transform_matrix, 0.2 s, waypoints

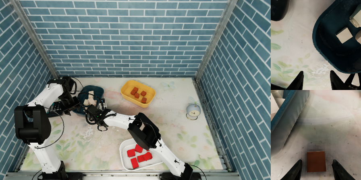R 373 129 32, 63 7 -78, 13 -99 2, 54. L 352 308 110, -2 0 -100, 58 -82 -1, 48. Camera -133 -62 901, 64 -1 -77, 0 -100 1
right matrix: 0.767 0.131 0.628 0.373 0.111 -0.991 0.071 0.129 0.631 0.016 -0.775 0.032; gripper: 0.054
left matrix: 0.816 0.578 -0.017 0.352 0.578 -0.816 -0.004 0.308 -0.016 -0.007 -1.000 0.110; gripper: 0.048

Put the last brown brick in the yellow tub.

right matrix: 0.769 0.142 0.623 0.374 0.120 -0.990 0.077 0.132 0.627 0.016 -0.778 0.021
left matrix: 0.821 0.571 -0.017 0.330 0.571 -0.821 -0.011 0.316 -0.020 -0.001 -1.000 0.117; gripper: 0.049
